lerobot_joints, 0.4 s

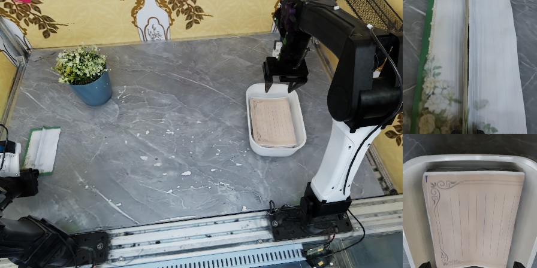R joints 1 111 94 -75 -1 9, 357 -293 129, -2 1 -100, -13 -99 -1, 63. L joints 51 77 14 3 33 41, 220 430 18, 69 0 -72, 0 -100 1, 14. Camera -115 -13 702, 51 -6 -86, -12 -99 0
{"right_j1.pos": 1.0, "right_j2.pos": 110.8, "right_j3.pos": 93.9, "right_j4.pos": -75.1, "right_j5.pos": -0.7, "right_j6.pos": 8.7, "right_grip.pos": 68, "left_j1.pos": 51.2, "left_j2.pos": 76.9, "left_j3.pos": 14.4, "left_j4.pos": 3.3, "left_j5.pos": 32.7, "left_j6.pos": 41.1, "left_grip.pos": 15}

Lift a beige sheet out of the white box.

{"right_j1.pos": 1.2, "right_j2.pos": 114.3, "right_j3.pos": 80.1, "right_j4.pos": -58.1, "right_j5.pos": -0.7, "right_j6.pos": 9.1, "right_grip.pos": 69, "left_j1.pos": 50.8, "left_j2.pos": 60.3, "left_j3.pos": 21.1, "left_j4.pos": -20.9, "left_j5.pos": 33.3, "left_j6.pos": 42.2, "left_grip.pos": 39}
